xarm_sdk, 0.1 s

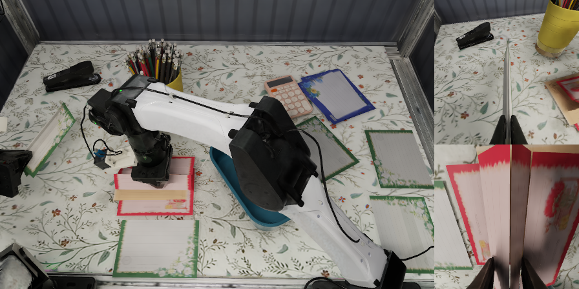R 235 102 59, -1 -3 -100, 100 -1 -1, 29. L 234 359 143, 83 -23 -50, -26 -97 1, 4. Camera -129 -41 704, 57 3 -82, 2 -100 -2
right.set_servo_cartesian([235.0, 102.2, 59.1, -179.7, 1.7, 89.2])
right.set_gripper_position(277)
left.set_servo_cartesian([234.2, 358.6, 142.9, 179.1, -59.7, -14.2])
left.set_gripper_position(35)

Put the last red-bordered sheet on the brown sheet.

right.set_servo_cartesian([237.8, 106.1, 25.1, -179.3, 1.0, 90.0])
right.set_gripper_position(0)
left.set_servo_cartesian([234.0, 358.6, 142.6, 179.0, -59.6, -14.1])
left.set_gripper_position(0)
